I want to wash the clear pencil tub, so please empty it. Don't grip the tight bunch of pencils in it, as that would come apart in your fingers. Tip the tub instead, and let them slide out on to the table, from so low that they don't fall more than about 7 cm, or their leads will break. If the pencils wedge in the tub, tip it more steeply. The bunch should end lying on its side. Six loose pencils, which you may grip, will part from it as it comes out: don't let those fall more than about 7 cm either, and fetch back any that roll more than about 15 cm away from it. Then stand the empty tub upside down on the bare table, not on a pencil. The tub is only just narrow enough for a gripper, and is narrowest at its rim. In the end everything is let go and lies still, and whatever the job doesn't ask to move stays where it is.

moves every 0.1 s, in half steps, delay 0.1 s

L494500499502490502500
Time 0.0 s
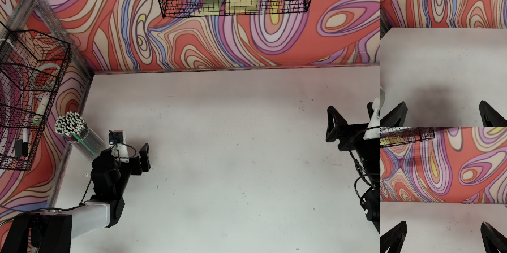C559 R573648342489506599599513510089 L427695349504541591600501495090

L488502497506480503500
L478504496510466505500
L468502497515456507500
L458496500519448506500
L452486502523444508500
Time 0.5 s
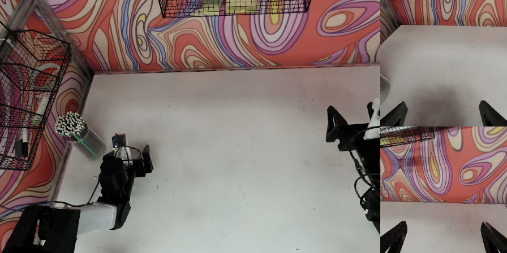C559 R573648342489506599599513510089 L427698348492540591600505507090

L448482501525440508500
L446482499525440508500
L446478499527440506500
L448474503529440506500
L450472502529440506500
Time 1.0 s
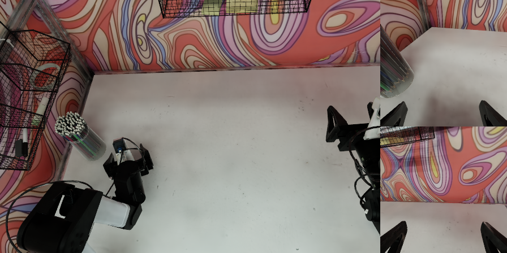C559 R573648342489506599599513510089 L420700347462531587593510536090

L452476500529440506500
L451480496527440506500
L453484494525440508500
L455486492525442508500
L457490488523444508500
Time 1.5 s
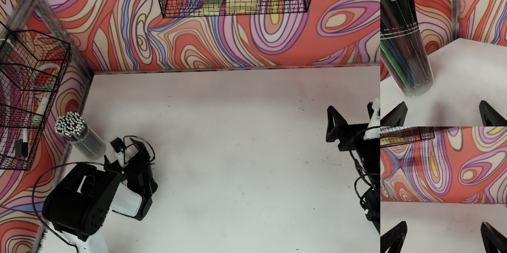C559 R573648342489506599599513510089 L414698349435518574576509565090

L467490487516456505500
L471492487514462505500
L473492488512464505500
L473500490512464505500
L479502490507472505500
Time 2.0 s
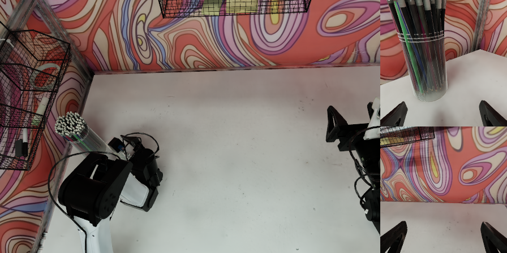C559 R573648342489506599599513510089 L409697349419509558558503581090

L481500490507472505500
L479500490507472505500
L483502491504476504500
L485502489500484502500
L487500489498488502500
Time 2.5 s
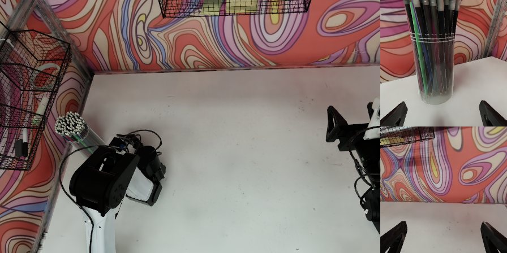C559 R573648342489506599599513510089 L408697349412504547547500588090

L489502493498492502500
L492502495498494502500
L492502497498494502500
L494504499
L496504498
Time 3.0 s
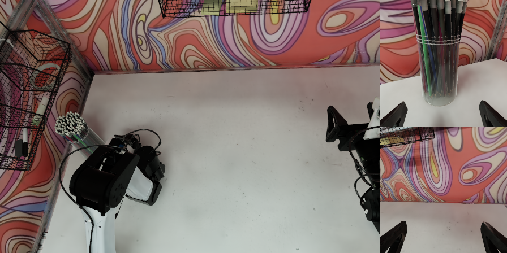C559 R573648342489506599599513510089 L407697348410503544544500590090

L498504498
hold
hold
hold
hold
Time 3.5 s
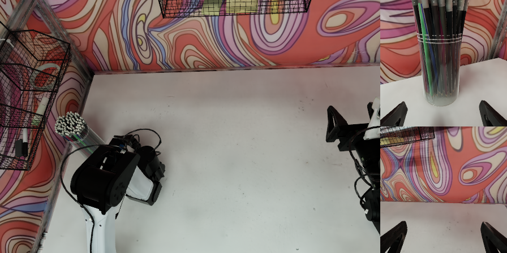C559 R573648342489506599599513510089 L406697347410503543543501590090

hold
L477510510500492500500
L454518520500482500500
L430522528500482500500
L424520529498486500500
L448514521496494500500
L460512524
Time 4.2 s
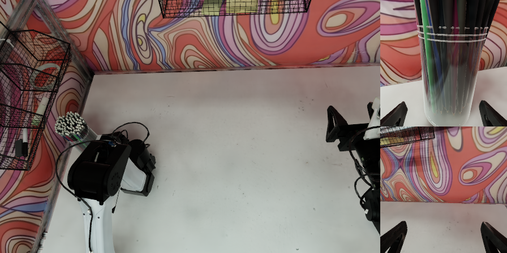C559 R573648342489506599599513510089 L394700351405503531531499595090

L466512525496506500500
L472512521494506501500
L475512516494506501500
L481510514496504500500
L485510513
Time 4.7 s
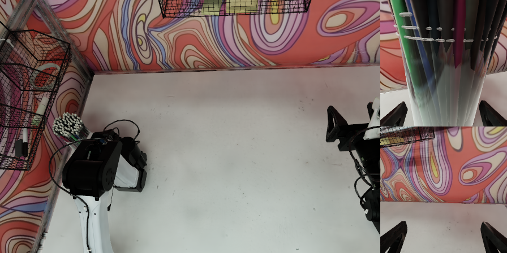C559 R573648342489506599599513510089 L388702354405503532532499595090

L489508511
L495504507496504500484
L499504506496504500484
L500504504496502500488
L500504502496502500489
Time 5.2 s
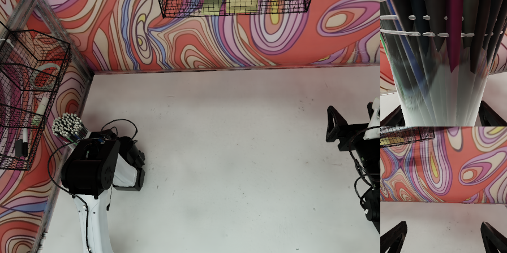C559 R573648342489506599599513510089 L386702355405503532532499595086

L500504504496502500489
L500504504
L500504502
L500496502
L500488502
L502472500
L502456500
L502458500
L504460500
L504464500510500499490
L504464500512500499490
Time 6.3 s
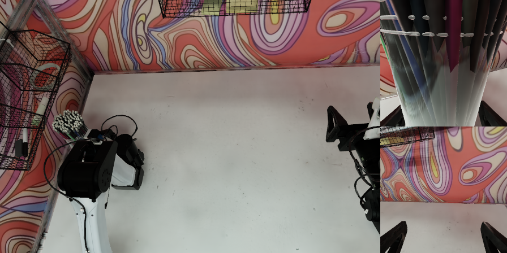C559 R573648342489506599599513510089 L386702355406505533533506594086

L502464500512500499490
L504464500512500499490
L502466502514500499490
L502468504516500499490
L502478504514500499490
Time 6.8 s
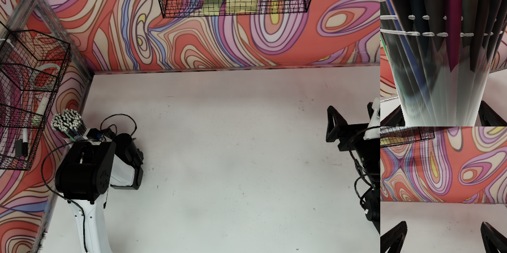C559 R573648342489506599599513510089 L386700355406505533534506594086

L502486502510500499490
L502490502508500499490
L502494500
L502494500
hold
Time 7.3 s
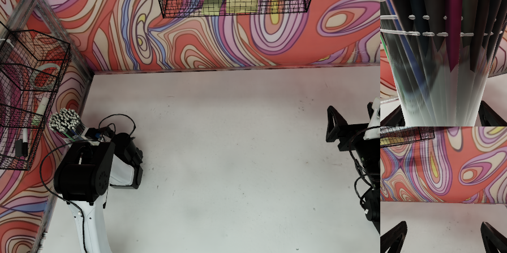C559 R573648342489506599599513510089 L386698355406504533534502594086

hold
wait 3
L500518500
L500536500
L500542500
L500550500
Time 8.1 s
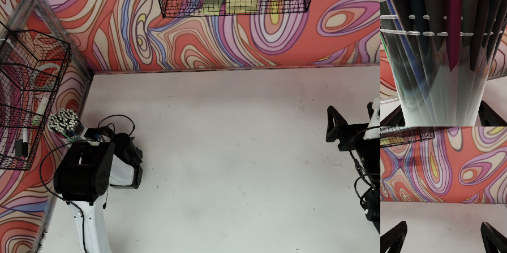C559 R573648342489506599599513510089 L386697355406503533533499594086

L500542502496500500514
L500530504
L500522504
L500530502492500501500
L500538500486502501500
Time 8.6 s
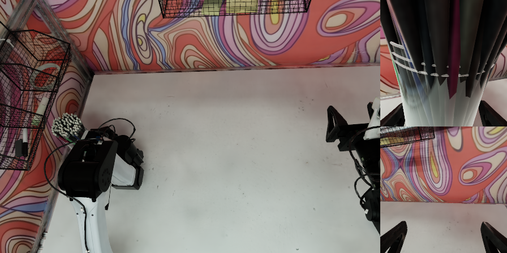C559 R573648342489506599599513510089 L386698355405502532532494595088

L500540500482502502500
L496540500482502502500
L494534503484502501500
L490522505488502501500
L489514507492502501500
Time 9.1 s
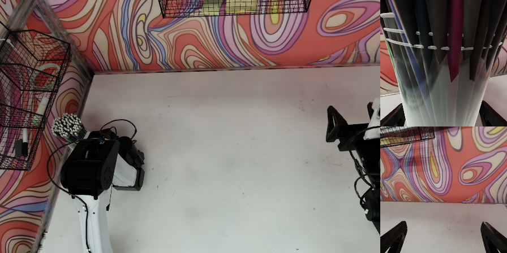C559 R573648342489506599599513510089 L386701355405503532532497595088

L488514505492502501500
L490514505492502501500
L494514505490502501486
L496514502490502501486
L496514502490502501488
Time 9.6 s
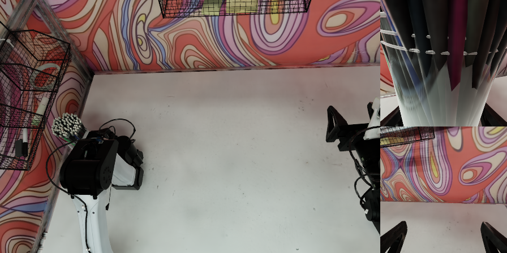C559 R573648342489506599599513510089 L385701355405502532532497595087

L496514502490502501489
L496514502492502501489
L496514502492502501490
L498514500492502501490
L500504498492502501490
L500496498492502501490
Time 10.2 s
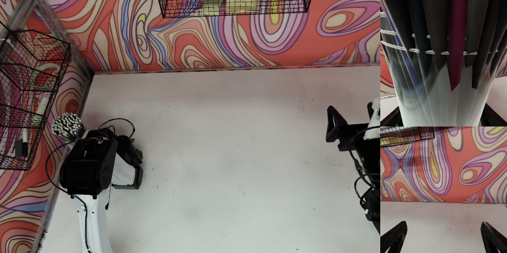C559 R573648342489506599599513510089 L385701356405502532532497595086

L502480498492502501490
L504464496492502501490
L504466496494502501490
L503470494
L504472496
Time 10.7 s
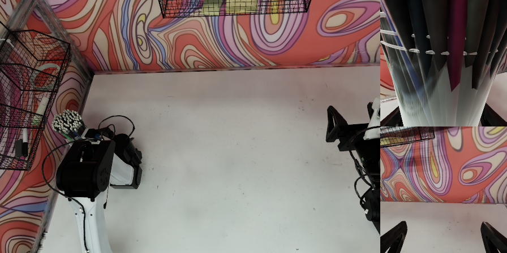C559 R573648342489506599599513510089 L385701356406504534534502594086

L501472494506496499490
L501472494506496499490
L501474494506496499490
L502474496510496499490
L502476498512496499490
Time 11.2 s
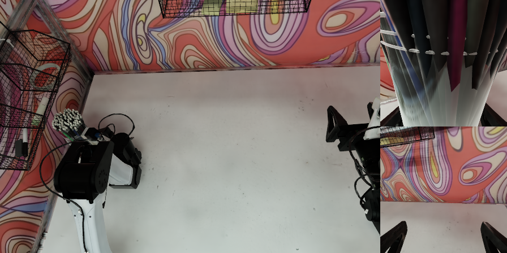C559 R573648342489506599599513510089 L385700356406505534535506594086

L500478500514496499490
L500478500514498499490
L500480502514498499490
L500484502512500499490
L500488502510500499490
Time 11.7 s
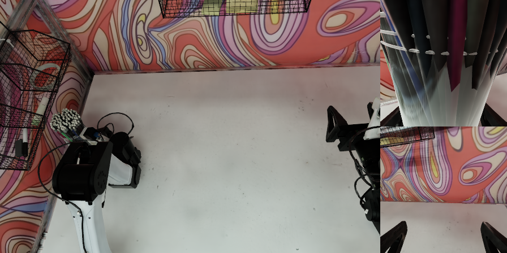C559 R573648342489506599599513510089 L384698355406505532533505594086

L500494504506500499490
L500496504
L500498504
hold
hold
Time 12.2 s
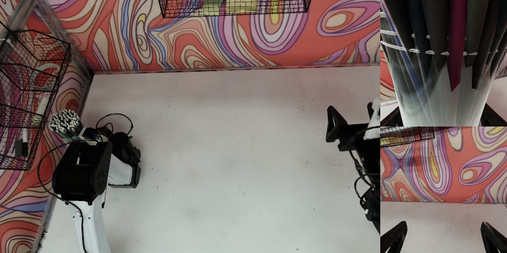C559 R573648342489506599599513510089 L384697355405504532532502595086

hold
hold
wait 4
L525498510489506507490
L550494518477510512490
L575490526465514517490
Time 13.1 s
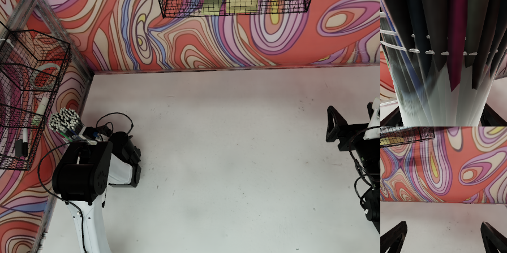C559 R573648342489506599599513510089 L385696356406503533533503594086

L587492528456516522490
L560500517461510517490
L554502515460508520490
L560506515454508522490
L543508510462504519490
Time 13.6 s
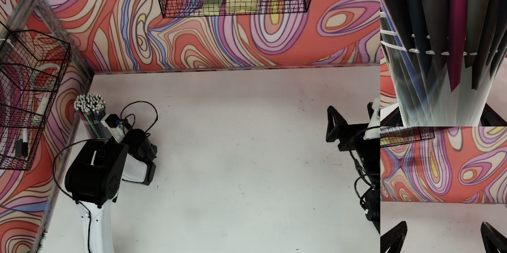C559 R573648342489506599599513510089 L400692362409501542541523588086

L556508515458508520490
L564510518452512522490
L574510522446514527490
L580508523442516529490
L580508523440516529490
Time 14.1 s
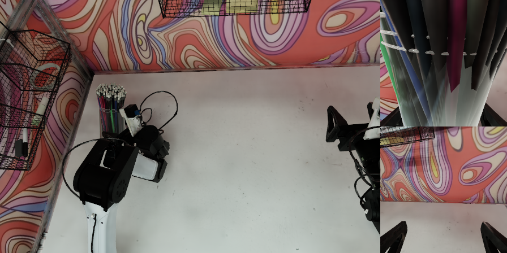C559 R573648342489506599599513510089 L413690365412500548543546578086

L576510521440516529490
L572508520440514529490
L570504516442514529490
L569500514444514529490
L567500510446514529490
